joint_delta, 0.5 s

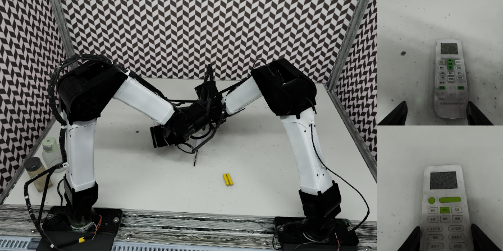R joints 37 125 73 8 26 23, 462 -33 26, 77 6 -64, 7 -100 0, 55. L joints -51 103 55 -26 -48 -69, 307 117 54, 68 32 -66, 41 -91 -2, 69. Camera -393 4 707, 75 4 -66, 5 -100 0

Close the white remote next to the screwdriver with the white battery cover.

R500504493493497504494 L500500500501500500501
